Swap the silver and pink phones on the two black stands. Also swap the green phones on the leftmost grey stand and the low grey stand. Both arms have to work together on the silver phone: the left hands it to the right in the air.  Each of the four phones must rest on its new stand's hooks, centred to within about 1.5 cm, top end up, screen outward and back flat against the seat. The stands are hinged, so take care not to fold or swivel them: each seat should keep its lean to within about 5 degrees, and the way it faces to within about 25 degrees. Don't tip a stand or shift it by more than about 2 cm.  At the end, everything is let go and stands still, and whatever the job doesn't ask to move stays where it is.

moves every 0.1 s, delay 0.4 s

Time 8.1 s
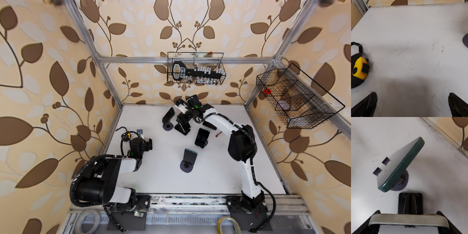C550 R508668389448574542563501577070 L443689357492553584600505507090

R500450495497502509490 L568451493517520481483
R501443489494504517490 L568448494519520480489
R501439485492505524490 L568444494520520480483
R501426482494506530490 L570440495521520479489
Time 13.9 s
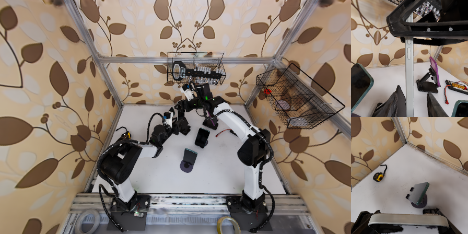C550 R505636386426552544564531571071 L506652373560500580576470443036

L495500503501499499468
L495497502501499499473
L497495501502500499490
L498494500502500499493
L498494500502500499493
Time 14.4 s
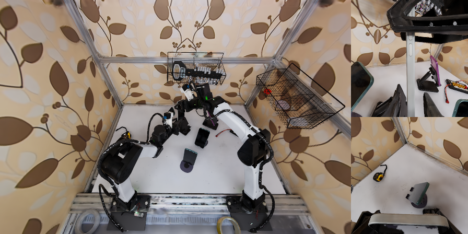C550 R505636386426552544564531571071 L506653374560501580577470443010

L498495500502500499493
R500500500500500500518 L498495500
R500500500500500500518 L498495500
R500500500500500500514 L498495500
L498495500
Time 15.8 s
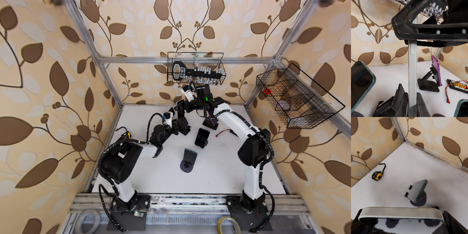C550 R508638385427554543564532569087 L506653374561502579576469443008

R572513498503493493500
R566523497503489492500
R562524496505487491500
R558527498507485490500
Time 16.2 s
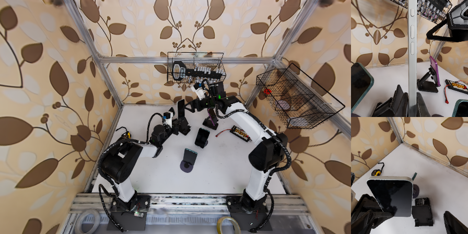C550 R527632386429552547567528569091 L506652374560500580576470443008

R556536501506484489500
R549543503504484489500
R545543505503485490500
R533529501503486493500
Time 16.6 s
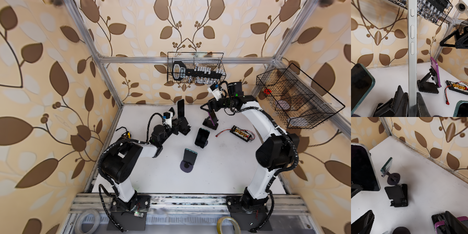C550 R552638389432555549566517573091 L505652374560500580576470443008

R522515498504487495500
R508504495503490498500
R498499492501492500500
R492499491498494502500
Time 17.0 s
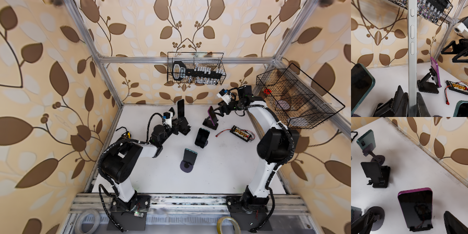C550 R570652394435562545561507579091 L505652374560500580576470443008

R492499492497495503500
R493499493497496503500
R493499493497496503500
R494501494496497502500
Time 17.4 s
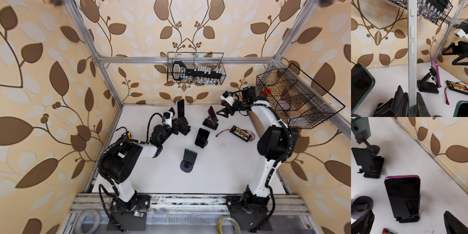C550 R574653394436562544557500582091 L505652374560500580576470443008

R495502495497498502500
R497502497
R497502498
R499501499
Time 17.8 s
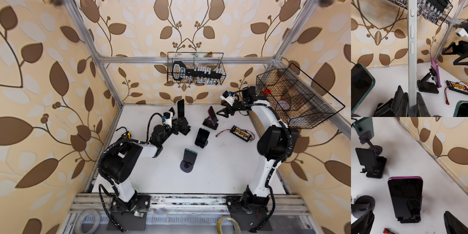C550 R573652393433562542555502584091 L505652374560500580576470443008

R499502499
hold
hold
hold
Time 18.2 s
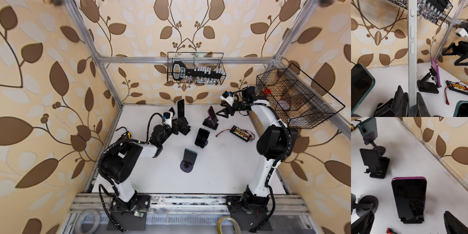C550 R573652393432561540554504584091 L505652374560500580576470443008

hold
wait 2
R501498501
R501498501
R501498501
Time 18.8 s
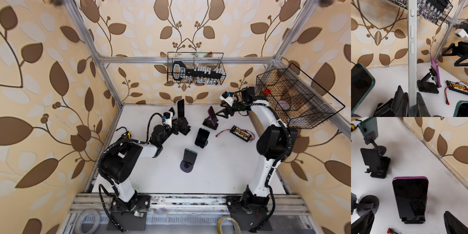C550 R572653392432562540553505584091 L505652374560500580576470443008

R501498501
R501498500
hold
R494507504501499499500
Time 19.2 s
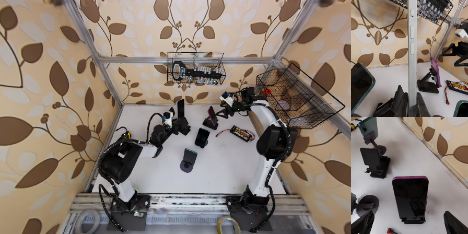C550 R572653392432562540553504584091 L505653374560500580576470443008

R487517507503497499500
R481524511502496499500
R480527512501497499500
R487522512
R490520512
R493518511
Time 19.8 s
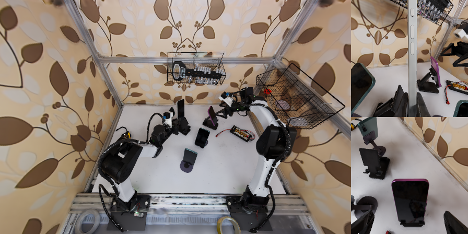C550 R569656393431561539551503586091 L505653374560500580576470443008

R493518511
R494519509
R496519508498502498500
R497518508498502498500
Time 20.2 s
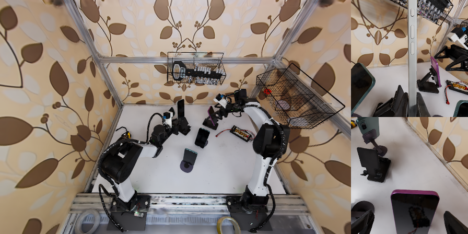C550 R564659396430559539549501587091 L505653374560500580576470443008

R497518508498502498500
R497518507498502498500
R496518508498503498500
R498516507498503498500
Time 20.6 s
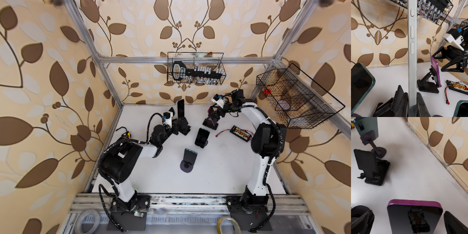C550 R561661397429559539548501588091 L505653374560500580576470443008

R500515506498503497500
R502514504498502497500
R503513504498502497500
R503513504498502498500
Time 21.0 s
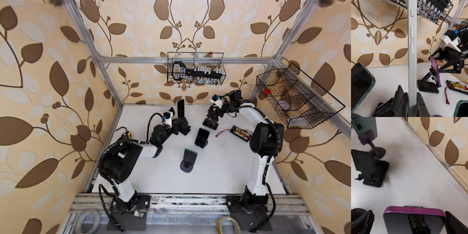C550 R559663398429559539548501588091 L505653374560500580576470443008

R503513504498502498500
R503511503498502498500
R502506502
hold
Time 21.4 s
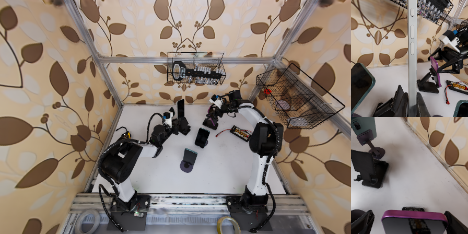C550 R559664399429559539548501587091 L505653374560500580576470443008

hold
hold
hold
R500498500
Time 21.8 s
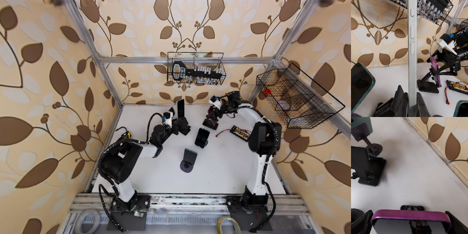C550 R560667399431561539550501587091 L505653374560500580576470443008

R500498500
R500498500
hold
R500498500
hold
R500498500501500500464
R500498500501500500464
R500498500500500500480
R499499499500500500486
R499498499500500500486
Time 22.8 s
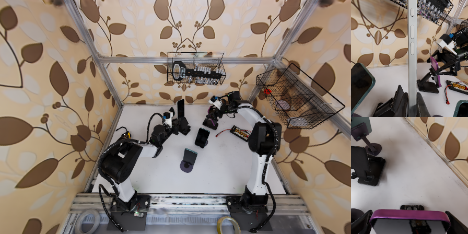C550 R560667400431561539550501586076 L505653374560500580576470443008

R500499499500500500486
R498493500 L490496495496500499493
R496487501 L481493491492499498493
R494477502 L464493482485498496493
R493466504 L451503475477498495493
R491459500 L447526472471499495493
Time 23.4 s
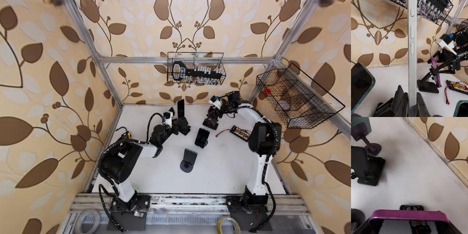C550 R560667400431561539550501586071 L505652374560501580577469443008

R490460494499502500490 L450545471466500495493
R482469476496506498490 L465558475468502497493
R474470462496510496490 L476560477470504498493
R462468456497512494490 L491549483478504499493
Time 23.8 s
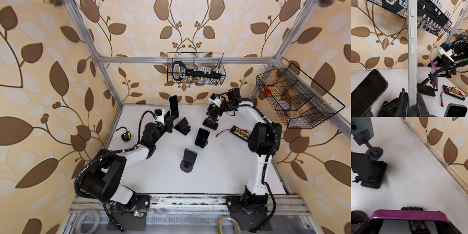C550 R557658401431561540550500587071 L488640368555503583576458451008

R454462463500513492490 L498537486485504499493
R454475491502511492490 L502526490490503499493
R459497511499510491490 L502521492493503500493
R474510523498509492490 L501519493494502500493
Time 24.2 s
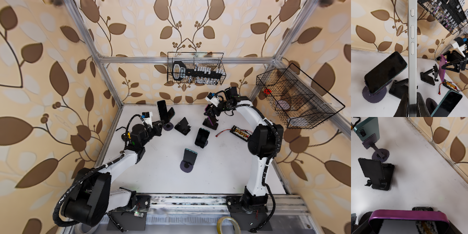C550 R549657389436569535554507584071 L479650364555518582575447461008

R484516526497508493490 L500518494495502500493
R498513516497506495490 L500516495495501501493
R504502509499505497490 L500511497497501501493
R505492506501503499490 L500507499
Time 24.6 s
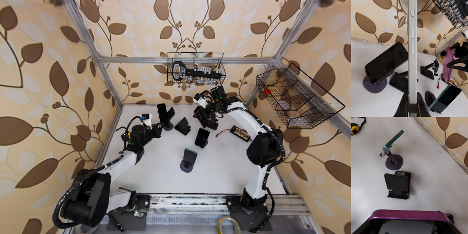C550 R530652386443573538557502582071 L480652363557521580574444462008

R503488506503502500490 L500504500
R503487506504502500490 L499503500
R503490506503502500490 L499502501
R502491506503502500490 L500502501
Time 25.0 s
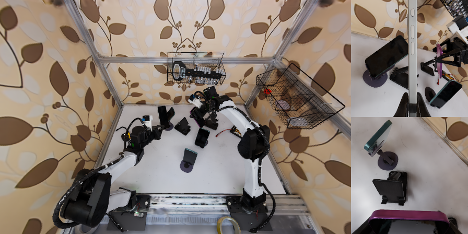C550 R530658389448578536560504580071 L480655361558524578574443463008

R502491505503501501490 L500502501
R501495503
R501499501
hold
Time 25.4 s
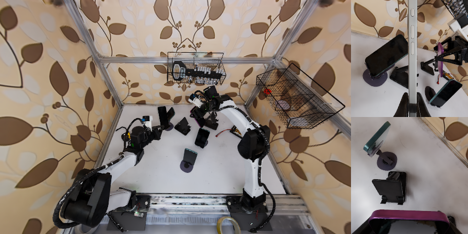C550 R530656390449577538561502579071 L480656361558524578574443463008

hold
R488498501503500503490
R477498502504500505490
R465498503506500507490
R453496501508500509490
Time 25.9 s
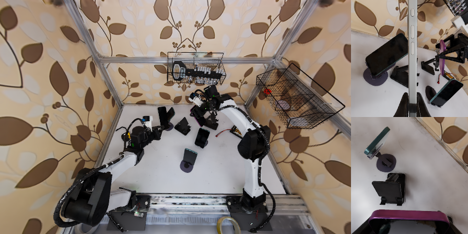C550 R530656390449577538561502579071 L480656361558524578574443463008

R460496501507500508490
R461496503508501509490
R462492507509502510490
R470493508509502509490
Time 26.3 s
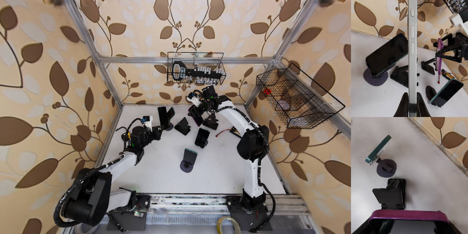C550 R523656391445572542562501579071 L480656361558524578574444463008

R473500508507502507490
R476510508506501506490
R485518508504501504490
R491526506
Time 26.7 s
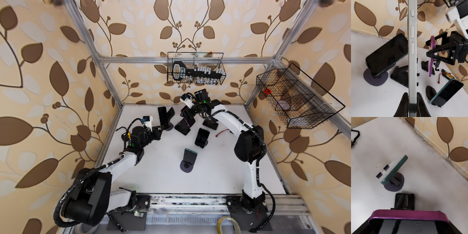C550 R511656391439564547562501579071 L480656361558524578574444463008

R494524505
R498522503
R500517502
R502516500
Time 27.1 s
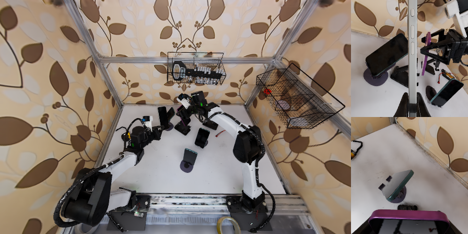C550 R507657393437560549562501578071 L480656361558524578574444463008

R502511501
R502505501
R501502501503500501490
R502504499
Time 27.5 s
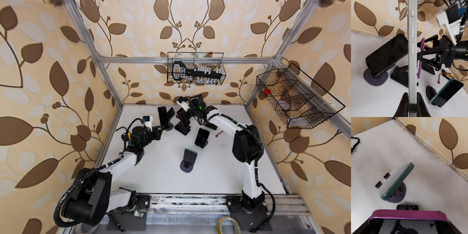C550 R507664392438562548562502578071 L480656361558524578574444463008

R503503498
R502499500503500501490
R502494501504500502490
R502494500
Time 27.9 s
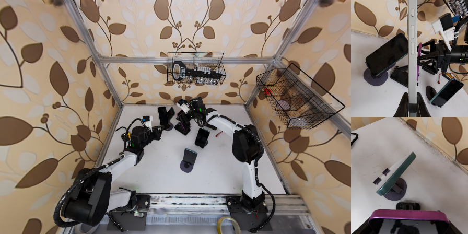C550 R508668391438562548562502578071 L480656361558524578574444463008

R502494500
R502494499
R502494499
R502495499
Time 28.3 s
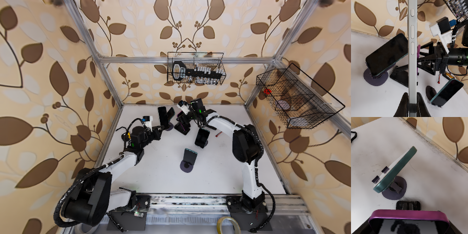C550 R507668391438561549562502578071 L480656361558524578574444463008

R502495499
R502495500
R501496500
R501496500
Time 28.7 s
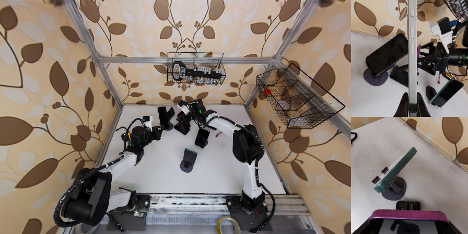C550 R508668391437560549562501578071 L480656361558524578574444463008

R499496499
R499497499
R499497499
R499498499
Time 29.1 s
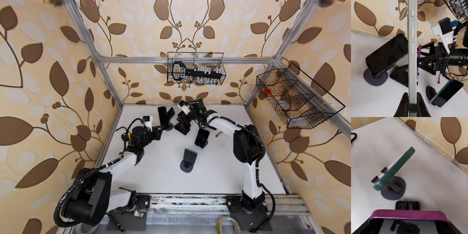C550 R508668391437560550563501578071 L480656361558524578574444463008

hold
hold
hold
R500500500500500499523
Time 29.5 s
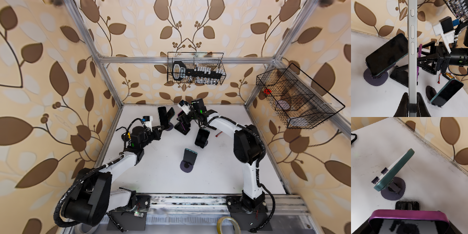C550 R508667391437560550563501578071 L480656361558524578574444463008

R500500500500500500523
R500500500500500500518
R500503500
R499506500
R500506500
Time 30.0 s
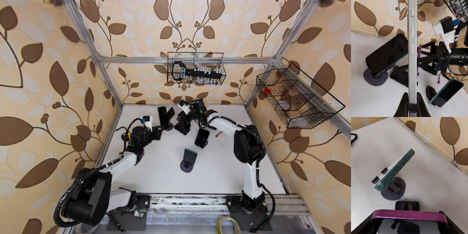C550 R508666391437559550563500578091 L480656361558524578574444463008

R507500495
R515493489
R520482480498501500500
R523470476498501502500
R502455472494504508500
R480449468489506515500
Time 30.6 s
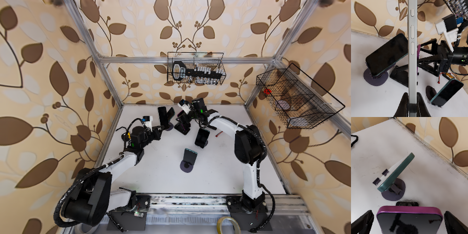C550 R509665390437559550563500578092 L480656361558524578574444463008

R461461464483509521500
R448472461480512525500
R449480464480514526500
R455483471481517526500
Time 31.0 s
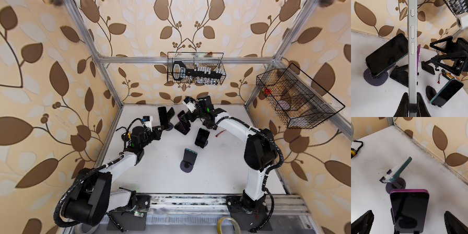C550 R514651385436555553566504575092 L480656361558524578574444463008

R468488482484516522500
R477489490488515519500
R489493498493511513500
R496495502496508508500
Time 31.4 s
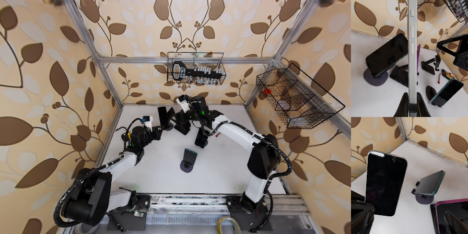C550 R496643371428549549567531567092 L480656361558524578574444463008

R500496504498506505500
R500497503500504503500
R500497502500503502500
R500498501
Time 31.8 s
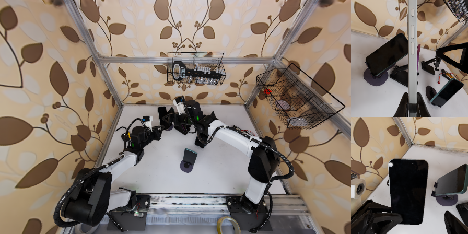C550 R490641367427544552568547556092 L480656361558524578574444463008

hold
hold
hold
hold
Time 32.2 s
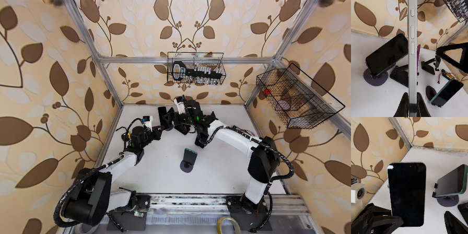C550 R490640368427543553568549554092 L480656361558524578574444463008

hold
hold
hold
R493498508502499499500
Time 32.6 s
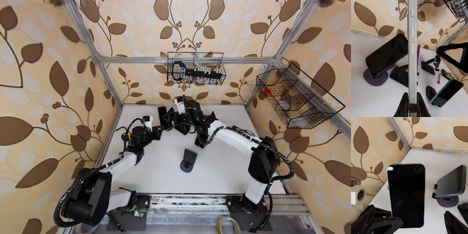C550 R490640368427542554569549554092 L480656361558524578574444463008

R486495516503498499500
R478497522503498499500
R473506525502498498500
R479521517499498495500
R482530513497498494500
R484528511497498494500
R484522513498499496500
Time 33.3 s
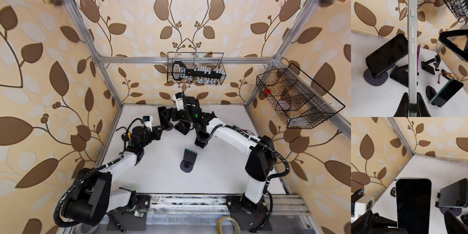C550 R486633373426536556566548557092 L480656361558524578574444463008

R487520511498499496500
R489520509498499496500
R490521509498500496500
R489521509498500496500
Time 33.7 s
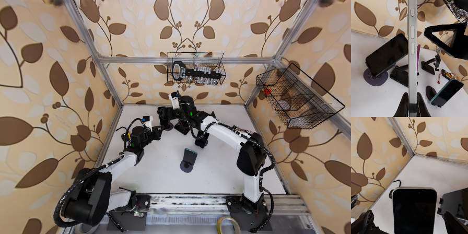C550 R481637376425538555567548557092 L480656361558524578574444463008

R489522509498500496500
R489523510497499496500
R490522509497499496500
R493521507497500496500
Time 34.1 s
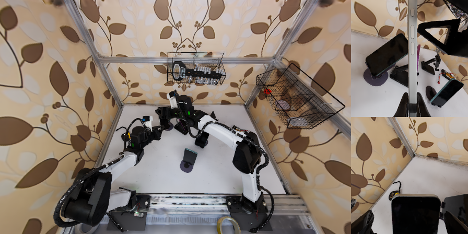C550 R479637378426537555567548558092 L480656361558524578574444463008

R495520505497500496500
R496519504497500496500
R496519504497499496500
R496519504497499496500
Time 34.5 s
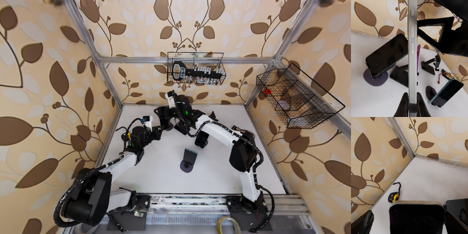C550 R477638379426538555567547558092 L480656361558524578574444463008

R496518505498499496500
R497517504498499497500
R499513502498500497500
R500506501
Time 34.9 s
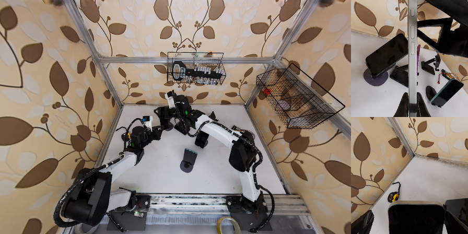C550 R476639379426538555567547557092 L480656361557524578574444463008

hold
R500495501
R500497500
R500498500
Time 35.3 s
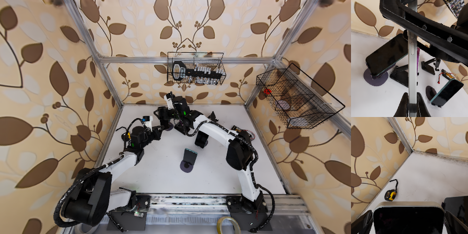C550 R476644380427543554568547556092 L480656361557524578574444463008

hold
hold
hold
hold
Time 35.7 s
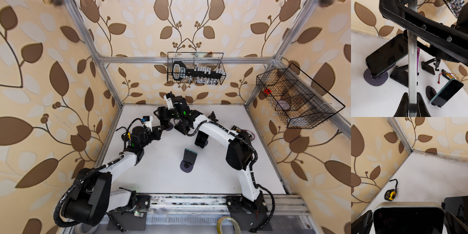C550 R476644380427542554568546556092 L480656361557524578574444463008

hold
R500499500501500501463
R500498500501500501463
R500499500501500501480
R500499500500500501486
R500499500500500501486
R500499500500500501486
L500500500500500499527
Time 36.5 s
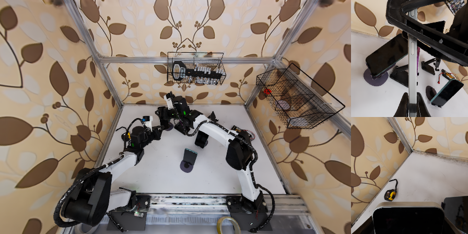C550 R476644380427542554568546556070 L480656361557524578574444463008

L500500500500500499527
L500501499499500500521
R500495500 L500507498496500500500
R500494501 L500510497495500500500
R500495501 L500511497495500501500
R500495500 L493508488495500501500
